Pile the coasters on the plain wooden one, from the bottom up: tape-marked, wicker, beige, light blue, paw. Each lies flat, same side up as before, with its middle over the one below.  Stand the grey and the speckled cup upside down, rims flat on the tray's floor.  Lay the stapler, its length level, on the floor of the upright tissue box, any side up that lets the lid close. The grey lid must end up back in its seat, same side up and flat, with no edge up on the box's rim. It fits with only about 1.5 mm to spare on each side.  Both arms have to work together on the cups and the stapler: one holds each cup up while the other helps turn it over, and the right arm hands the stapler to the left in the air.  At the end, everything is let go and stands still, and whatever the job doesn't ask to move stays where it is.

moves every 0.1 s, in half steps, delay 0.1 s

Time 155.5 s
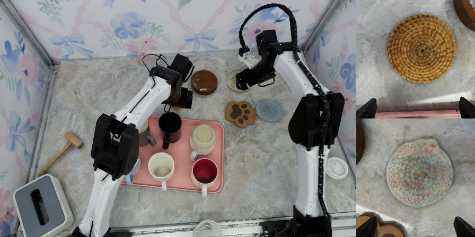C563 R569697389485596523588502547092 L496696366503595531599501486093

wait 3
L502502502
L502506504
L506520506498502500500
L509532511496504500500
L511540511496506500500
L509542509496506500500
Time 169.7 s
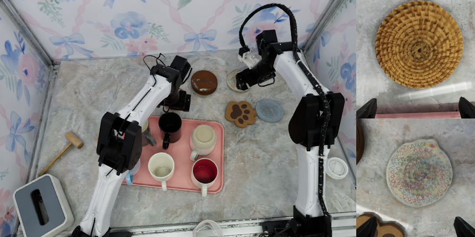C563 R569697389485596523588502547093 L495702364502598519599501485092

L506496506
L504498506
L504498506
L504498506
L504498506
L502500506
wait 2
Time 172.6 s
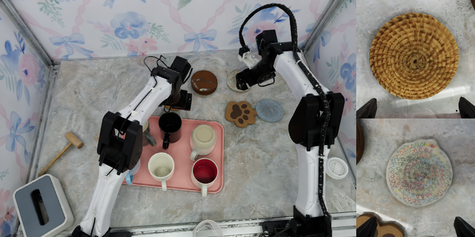C563 R569697389485596523588502547093 L496704366504597523599499485093

L491548485490502505500
L491548485489502507500
L491548485489500507500
L491544485490500505500
L493526487494500504500
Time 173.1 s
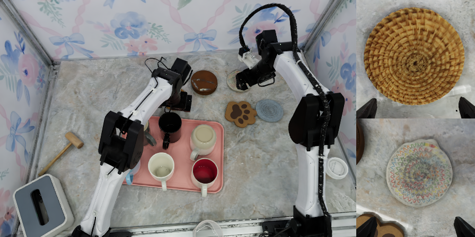C563 R569697389485596523588502547093 L496708365503598520599500485092

L494510494
L494510494
L494508494
L494508494
L494506496
L496504498
L496502500
L496500500
L496500504
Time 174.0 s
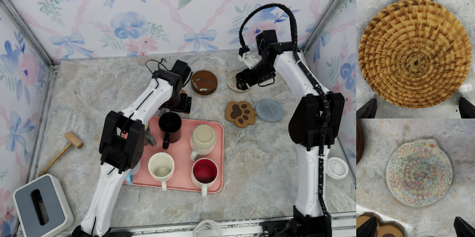C563 R569697389485596523588502547093 L496708365503598521599500485092

L498500506500500502500
L497500510
L497500512
L497500512502500500500
L495500510
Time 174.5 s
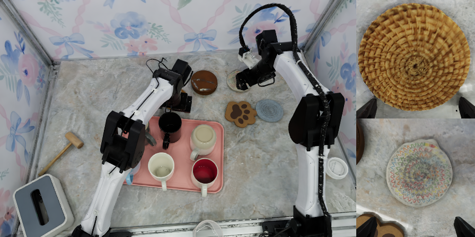C563 R569697389485596523588502547093 L496708366503598521599500484092

L496500506
L496500506
L496500506
L496500506
L496500506
L496500506
L496500504
L496500502
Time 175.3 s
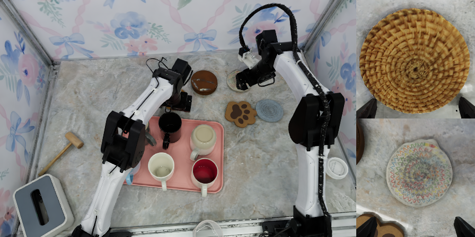C563 R569697389485596523588502547093 L496708367503598521599500484092

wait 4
L496500502
L496500504
L498500506502500500500
L499500508
L503500508504500500500
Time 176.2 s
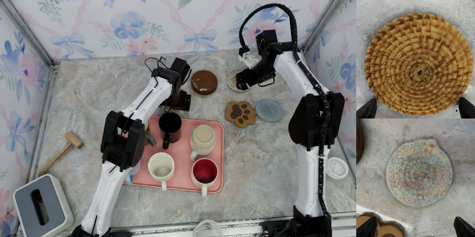C563 R569697389485596523588502547093 L495708368503598522599500485093

L503500512
L503500510
L503500510
L504500504
L502502502
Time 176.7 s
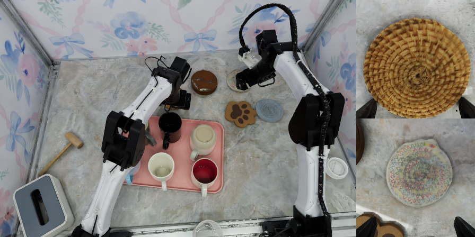C563 R569697389485596523588502547093 L495708370503597523599500485093

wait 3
L502502502502500500495
L502500502502500500495
L502500500502500500495
L502502500502500500508
hold
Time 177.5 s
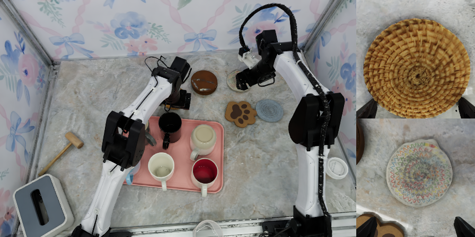C563 R569697389485596523588502547093 L495708370503597523599501485092

hold
hold
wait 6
L500498498500500502490
L500494496
L498484496
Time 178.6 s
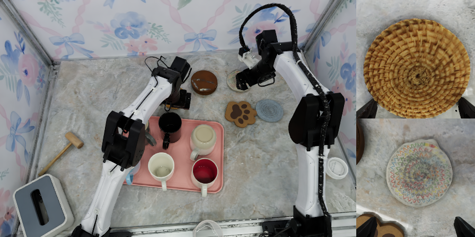C563 R569697389485596523588502547093 L496708370503597524599501485091

L496476494
L496460494504504498490
L494446494510508497490
L494430494518514495490
L494412496527518492490
L500394506535520487490
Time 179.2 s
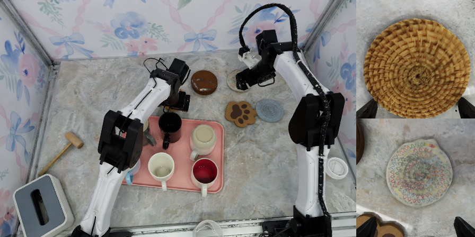C563 R569697389485596523588502547093 L494708368504597524598501481091

L507378521541522483490
L512380531542518481490
L516392531537516483490
L518416523527512486490
L517432515519508487490
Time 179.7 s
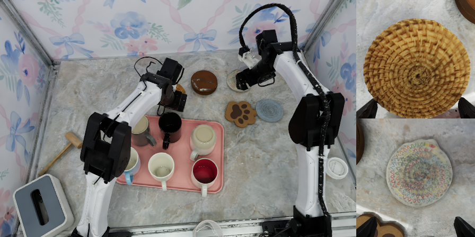C563 R569697389485596523588502547093 L492699368510592538596501471091

L523436516517508487490
L529436516517508487490
L546432525523512486490
L566428533529516484490
L581426544534520480490
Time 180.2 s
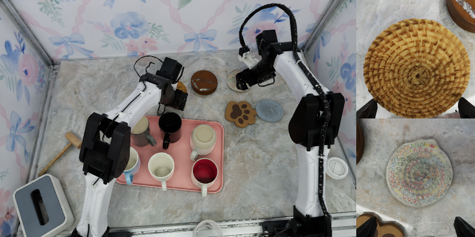C563 R569697389485596523588502547093 L494698370513590542595501469091

L595424547538522479490
L610430554538524479490
L618440561538524479490
L618456563536524481490
L614464559531522482490
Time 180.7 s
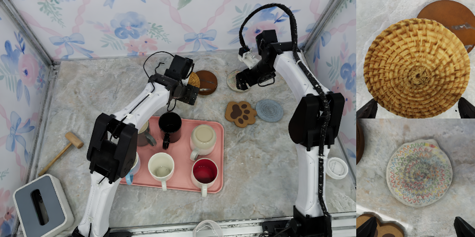C563 R569697389485596523588502547093 L508695379523581554591501459091

L595466551525518486490
L577466546519514487490
L556466534513510489490
L542470525509508491490
L533474512507508492490
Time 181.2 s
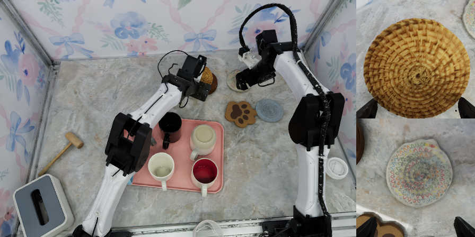C563 R569697389485596523588502547093 L518698387528576558589502454091

L530480506505508492490
L528476502505506492490
L530468504507506492490
L530460504507506490490
L528460504507506490490
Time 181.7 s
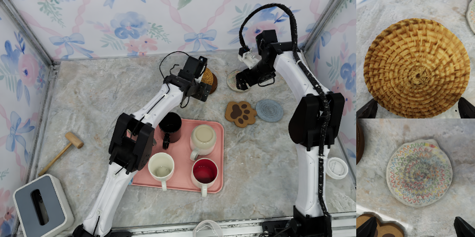C563 R569697389485596523588502547093 L519701387528577557589503454091

L528460502507506492490
L528460502507506492490
L528460502507506492490
L524464500505506492490
L518476497502504494490
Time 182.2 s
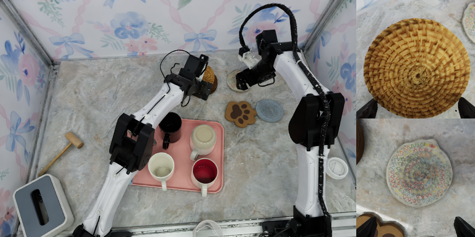C563 R569697389485596523588502547093 L521698388530575558588502453091

L510484497
L502488500
L500488502
L500488502
L500488502
L498488502
L498490502
L498490502
L500490502
L500490502
L500490502
L498490502
L498490502
L500490502
L500492502
L500492502
L500492502
L500492502
L500494502
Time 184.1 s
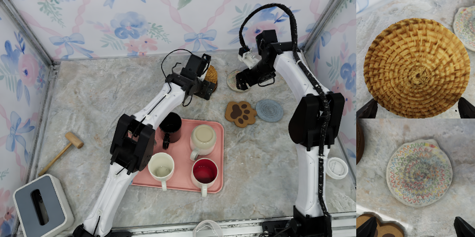C563 R569697389485596523588502547093 L523698388532575558587501451091

L500498502
L500504502
L500510502
L502516504
L502520504
L502524504
L502528506
L502530506
L502534504
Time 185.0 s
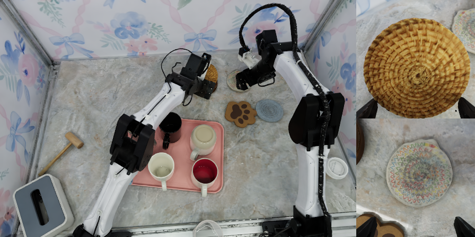C563 R569697389485596523588502547093 L523697388532574559587501451091

L502534502
L500536502
L500536502498500502514
L500536502
L500536500
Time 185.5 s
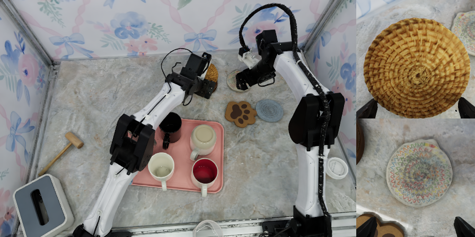C563 R569697389485596523588502547093 L523696388532574559587501451093

L500536500
L500538500
L498540498
L496540496494502504500
L496540494494500504500
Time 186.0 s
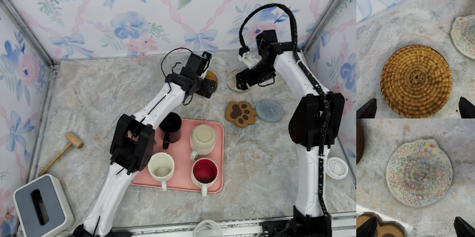C563 R569697389485596523588502547093 L524696389533573560587500451093

L496532494494500504500
L496520494
L498506498
hold
hold
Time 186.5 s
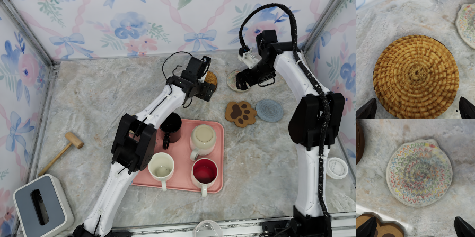C563 R569697389485596523588502547093 L523701388532575558587501451093

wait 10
L498496498
L496494494
L491492487
L488486479
L488460477506500496500
L491420483513500493500
L491404485515500491500
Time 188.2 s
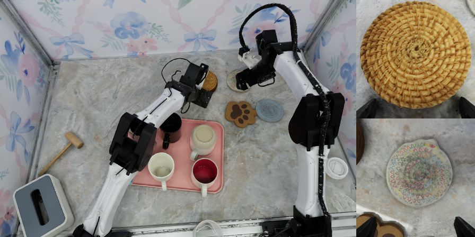C563 R569697389485596523588502547093 L520707383529579553587501451093

L493398487515500491500
L495410492515500493500
L496424496513500493500
L486436495510498495500
L475442490508498495500
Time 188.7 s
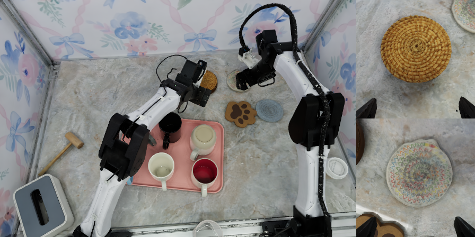C563 R569697389485596523588502547093 L518697379531577555587500451093

L443422478508494497500
L418398470508490495500
L390374468510486495500
L378366467512484495500
L377378459508484497500
